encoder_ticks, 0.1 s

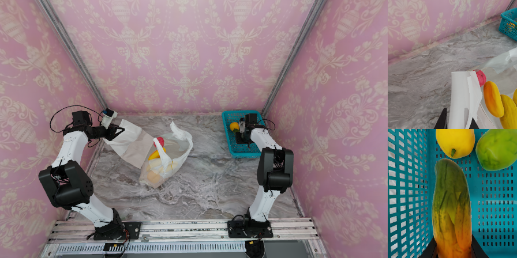R joints -5 108 81 -37 -4 -5, 448 -332 88, 43 3 -90, 2 -100 -2, 31. L joints 21 99 85 -42 48 40, 435 335 219, 62 -56 -55, -61 -78 12, 18. Camera -110 -45 880, 63 -1 -77, -1 -100 0
1996,3271,2965,1625,2007,1989,31,2282,3176,3020,1569,2597,2498,18

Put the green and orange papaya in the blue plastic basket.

1978,3286,2925,1729,1999,1960,26,2282,3176,3020,1569,2597,2498,14
